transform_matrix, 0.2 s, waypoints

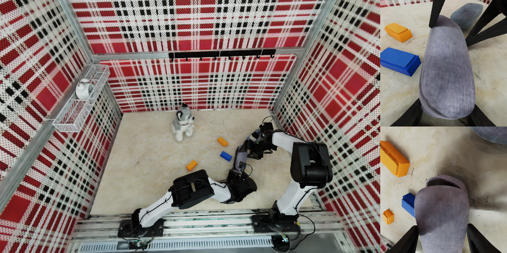R 349 -243 55, 18 48 -86, -28 -81 -51, 59. L 261 -193 13, 85 -31 -42, -35 -94 -2, 55. Camera -135 68 881, 65 0 -76, -3 -100 -2
right matrix: 0.941 -0.284 0.183 0.349 -0.338 -0.812 0.475 -0.243 0.013 -0.509 -0.861 0.055; gripper: 0.059
left matrix: 0.392 -0.346 0.853 0.261 -0.159 -0.938 -0.307 -0.193 0.906 -0.015 -0.423 0.013; gripper: 0.055

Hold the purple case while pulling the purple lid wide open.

right matrix: 0.949 -0.174 0.263 0.341 -0.316 -0.516 0.796 -0.244 -0.003 -0.838 -0.545 0.061; gripper: 0.053
left matrix: 0.396 -0.337 0.854 0.261 -0.140 -0.941 -0.307 -0.194 0.908 0.002 -0.420 0.013; gripper: 0.049
